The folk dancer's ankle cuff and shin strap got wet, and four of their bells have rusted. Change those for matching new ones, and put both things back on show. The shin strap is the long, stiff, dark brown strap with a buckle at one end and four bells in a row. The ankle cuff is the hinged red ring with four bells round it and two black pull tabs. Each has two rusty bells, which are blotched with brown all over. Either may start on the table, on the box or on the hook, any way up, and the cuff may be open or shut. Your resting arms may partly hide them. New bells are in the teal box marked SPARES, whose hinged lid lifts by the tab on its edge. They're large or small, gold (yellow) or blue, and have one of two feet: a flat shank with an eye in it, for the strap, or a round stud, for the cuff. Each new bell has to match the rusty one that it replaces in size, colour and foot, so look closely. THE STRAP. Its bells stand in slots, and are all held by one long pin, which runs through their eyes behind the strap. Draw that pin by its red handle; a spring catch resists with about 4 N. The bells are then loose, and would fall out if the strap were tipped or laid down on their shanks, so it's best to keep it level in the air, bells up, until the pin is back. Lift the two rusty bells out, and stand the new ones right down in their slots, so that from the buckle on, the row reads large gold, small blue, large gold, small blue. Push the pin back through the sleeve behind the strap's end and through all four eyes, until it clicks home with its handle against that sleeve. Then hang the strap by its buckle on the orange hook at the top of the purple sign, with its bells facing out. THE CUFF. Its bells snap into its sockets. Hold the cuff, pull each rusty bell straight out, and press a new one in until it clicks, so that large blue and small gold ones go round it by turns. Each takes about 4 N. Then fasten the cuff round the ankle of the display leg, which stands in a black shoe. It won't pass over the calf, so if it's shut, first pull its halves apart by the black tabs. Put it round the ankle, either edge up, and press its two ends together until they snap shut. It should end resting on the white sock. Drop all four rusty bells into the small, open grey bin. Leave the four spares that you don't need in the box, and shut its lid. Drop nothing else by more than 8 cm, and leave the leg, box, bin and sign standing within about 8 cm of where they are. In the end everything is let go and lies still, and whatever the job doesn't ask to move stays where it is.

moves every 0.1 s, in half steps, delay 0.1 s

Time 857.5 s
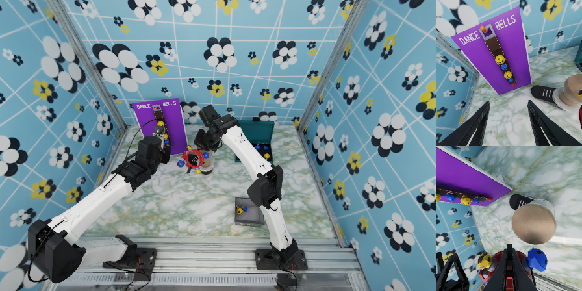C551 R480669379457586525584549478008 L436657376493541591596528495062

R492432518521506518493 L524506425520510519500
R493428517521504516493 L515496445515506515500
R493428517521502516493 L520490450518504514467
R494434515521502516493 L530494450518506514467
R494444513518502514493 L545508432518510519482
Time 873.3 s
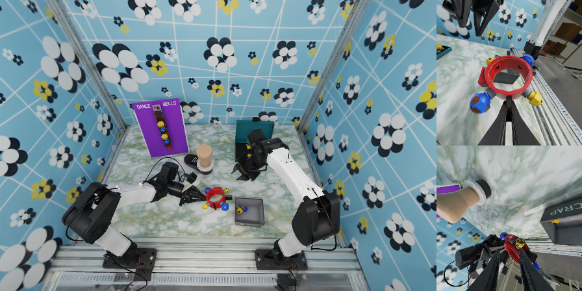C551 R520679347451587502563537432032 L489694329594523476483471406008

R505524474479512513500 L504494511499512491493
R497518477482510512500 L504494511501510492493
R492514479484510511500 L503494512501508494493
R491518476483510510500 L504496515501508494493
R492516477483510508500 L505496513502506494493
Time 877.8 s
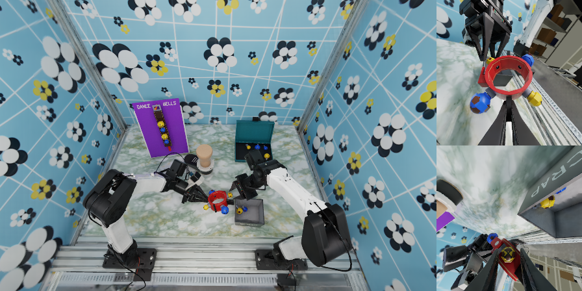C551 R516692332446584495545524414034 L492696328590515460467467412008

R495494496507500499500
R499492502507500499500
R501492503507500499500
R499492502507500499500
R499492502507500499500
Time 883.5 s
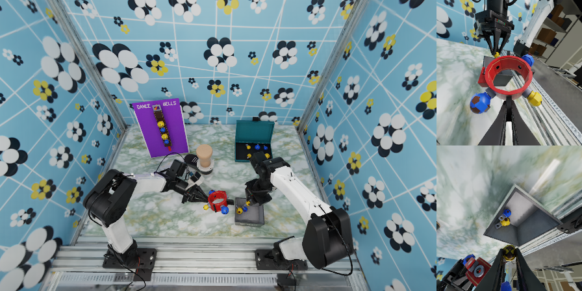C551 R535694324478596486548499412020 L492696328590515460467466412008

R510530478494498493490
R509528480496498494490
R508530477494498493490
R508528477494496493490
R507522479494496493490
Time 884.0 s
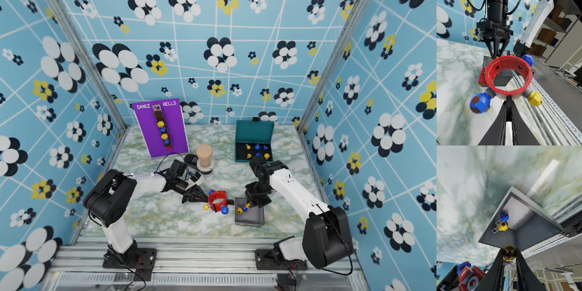C551 R535698323478597486548498412020 L492696328590515460467466412008

R509518480494498493490
R509516480492498492490
R510516478492498494490
R508516475492498494490
R508514475492496494490
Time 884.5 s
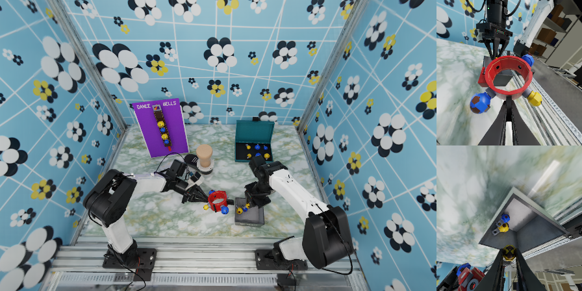C551 R535699323478597487548499412020 L492696328590515460467466412008

R507512479493498495490
R506504487495498496490
R505502489
R503500493
R502500494
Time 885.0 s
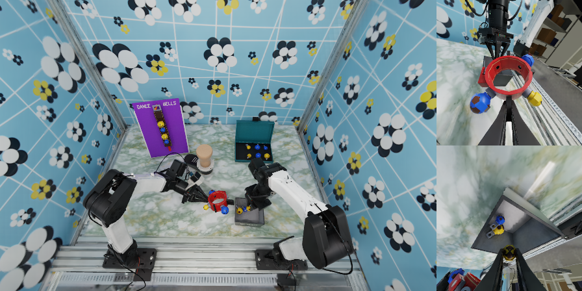C551 R536701321481597484549495413020 L492696328590515460467466412008

hold
hold
hold
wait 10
R500500500500500500514
R500500500500500500512
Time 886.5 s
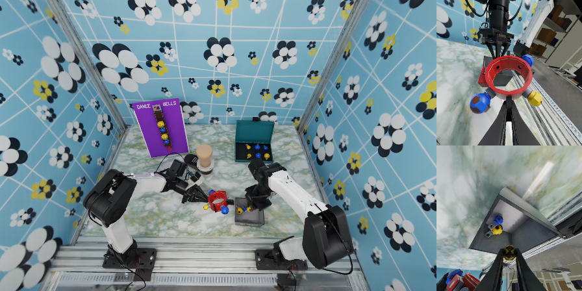C551 R536701321481597483549494413020 L492696328590515460467466412008

R500500500500500500510
hold
hold
hold
R503482499501498498500
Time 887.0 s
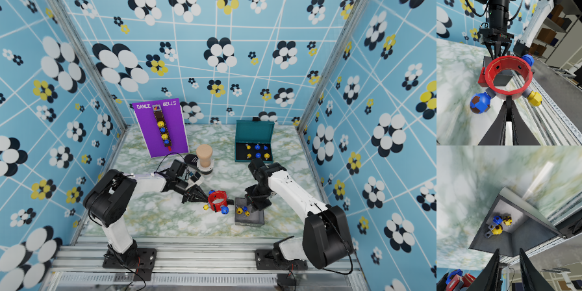C551 R536701321481597483549494413031 L492696328590515460467466412008

R504464495499496497500
R516468524507490494500
R524478560517482490500
R524490560517484490500
R529498574516484487500
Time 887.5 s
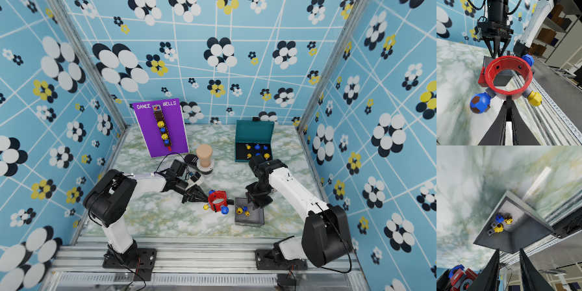C551 R538698323485597483553494415031 L492696328590515460467466412008

R528496586519484486500
R530492607522482485500
R523492584518486488500
R520492585517488490500
R518492589518488488500
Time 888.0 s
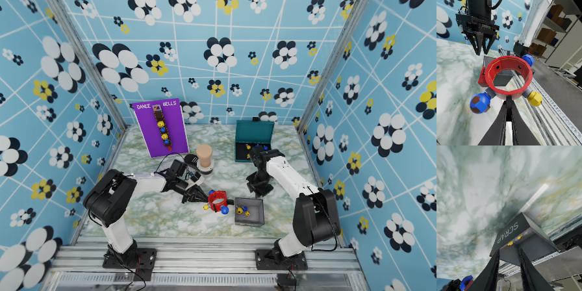C551 R542699336494599488560494420031 L492696328590515460467466412008

R521490603518488488500
R520492609521486487500
R520492611522486485500
R520492611522486485500
R519492613522486485500
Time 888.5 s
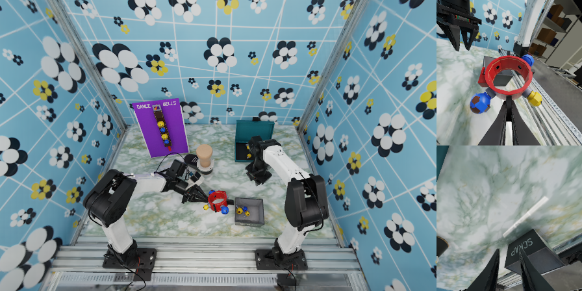C551 R544698352501600495566495425031 L492696328590515460467466412008

R521494613522486485500
R521494613522484484500
R518494584518488488500
R516496585519488486513
R517496592517488486513
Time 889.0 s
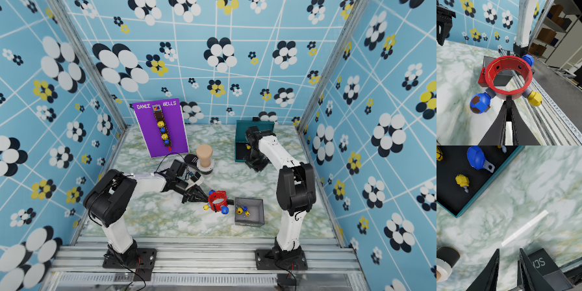C551 R546699369509600504572496431034 L492696328590515460467466412008

R515498611520486485507
R516500585516490487500
R515502581516490487500
R515502587519490486500
R512504603522488485500
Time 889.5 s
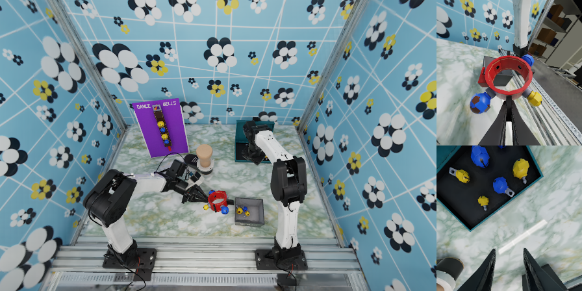C551 R547700382515598511577495436043 L491696328590515460467466412008

R511504585518490488500
R510508574516492489500
R506506566515494491500
R505506565517494492500
R505508559514496493500
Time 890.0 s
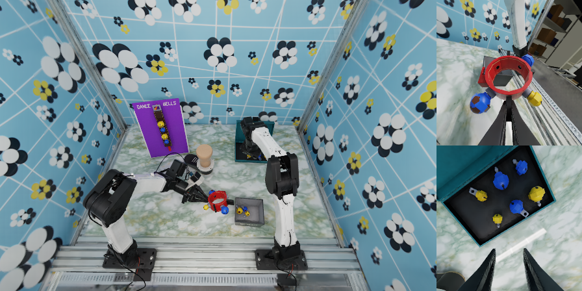C551 R547703393520597517580494441043 L491696328590515460467466412008

R503506554514496493500
R504502552513496495500
R504500547513498495500
R504500545513498495500
R503500545513498495500
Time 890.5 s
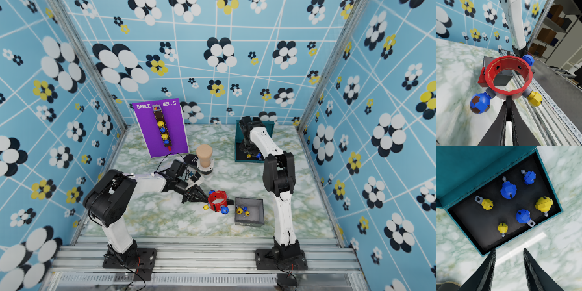C551 R547706398522596520582493443043 L491696328590515460467466412008

R503500543512498497500
R503498538512498497500
R503496534512500498500
R503494529512500498500
R503496529512500498500
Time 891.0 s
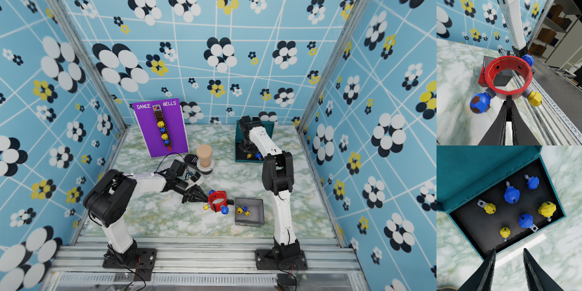C551 R547706400522595521582493444043 L491696328590515460467466412008

R503496529512500498500
R503496528510500498500
R503496523509500499500
R502498516507500499500
R502498510
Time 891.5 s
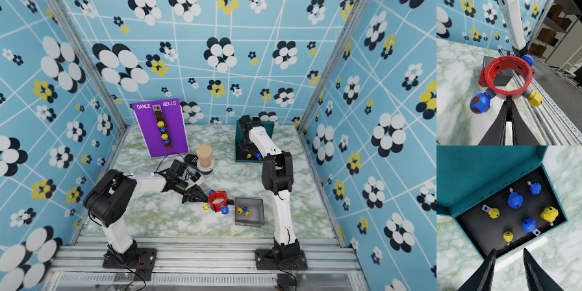C551 R547706403523594525583495444043 L491696328590515460467466412008

hold
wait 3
R499508502
R499514508502500501500
R501528509
R501536509
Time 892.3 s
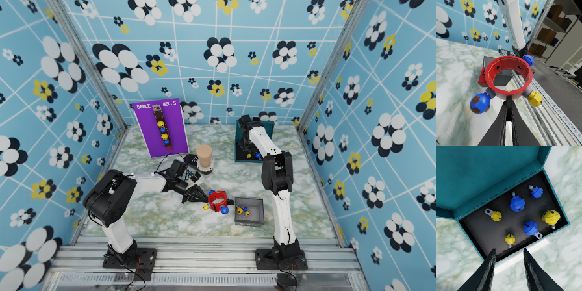C551 R547706405523593527583496444043 L491696328590515460467466412008

R501544503
R503548497
R505546498
R505542498
R505540498496500500500
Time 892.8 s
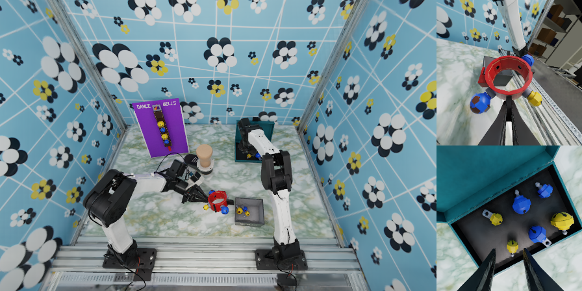C551 R546712406523593528583496444043 L491696328590515460467466412008

R508542492
R508534491
R508526491
R507516494
R505512493
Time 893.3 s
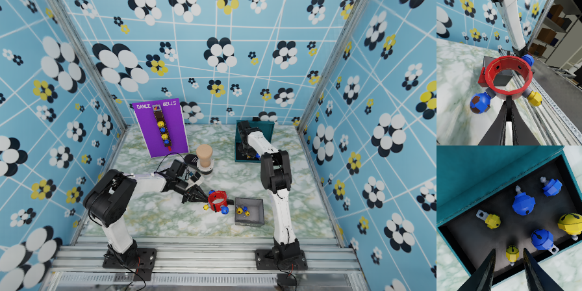C551 R547716406523593528583496444043 L491696328590515460467466412008

R504514491
R504514491
R504512491
R502508494
R500504496497500501460
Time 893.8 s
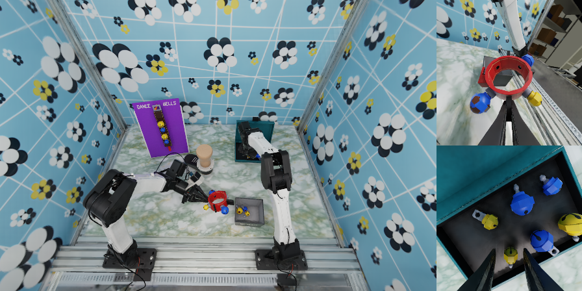C551 R548718406523594527583495444043 L491696328590515460467466412008

R498502499497500501460
R496502498499500502478
R496502498499500502481
R498502499499500502481
R496502498499500502481
R496468498
R498436499
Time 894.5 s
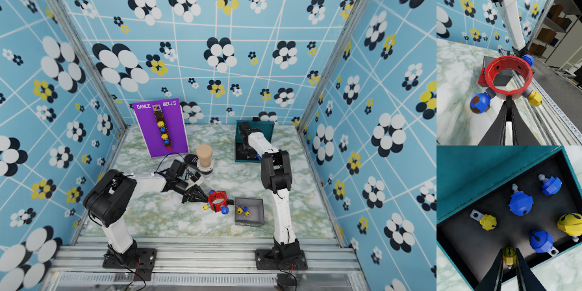C551 R548718405523594526583495444020 L491696328590515460467466412008

R497436501
R498448504
R502472496
R502480494
R502480501
